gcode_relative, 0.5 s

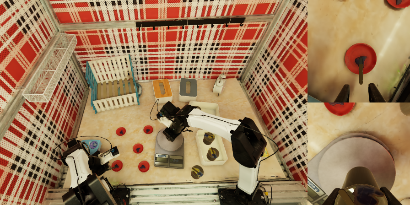R 284 0 87, 14 16 -98, 74 -68 0, 53. L 128 322 57, 19 -35 -92, -87 -50 1, 25. Camera -128 67 885, 62 3 -79, 1 -100 -3

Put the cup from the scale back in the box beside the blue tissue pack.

T1 G91 G1 X39.8 Y-60.0 Z36.3 A0.3 B-0.2 C13.0 S47.4
T2 G91 G1 X0.0 Y0.0 Z0.0 A0.0 B0.0 C0.0 S25.3
